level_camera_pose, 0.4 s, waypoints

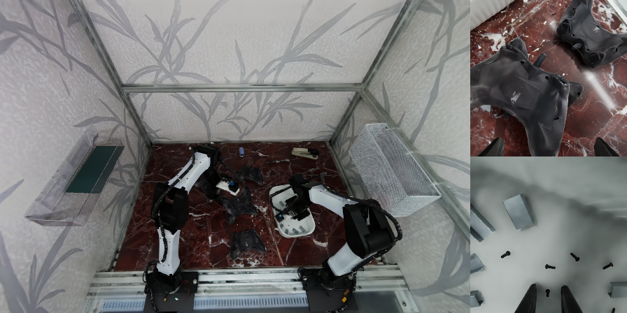R 272 893 349, -10 99 -1, -47 -4 88, 20. L -38 780 389, 44 83 -33, -54 -5 -84, 76. Camera 912, 0 79 62, 100 0 0
R568723337490599499453496588020 L490695347544583467446495416076

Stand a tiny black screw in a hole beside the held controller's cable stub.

R567722337488599496446497584020 L490695347544583467446495416077
